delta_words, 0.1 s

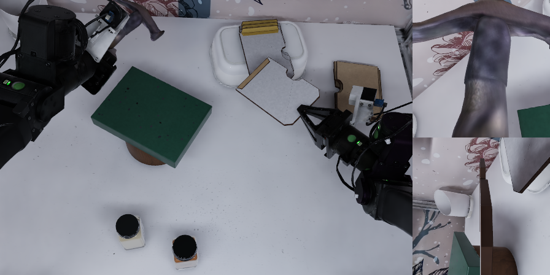R 222 675 405, -64 21 74, 31 95 0, 5. L -163 574 472, 23 54 81, 76 42 -49, 31. Camera 833, 4 89 45, 100 -4 0

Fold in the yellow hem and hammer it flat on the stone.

R right 5 up 35 away 12 tipaway 9 cw 3 close 5 L down 1 tipaway 0 close 30
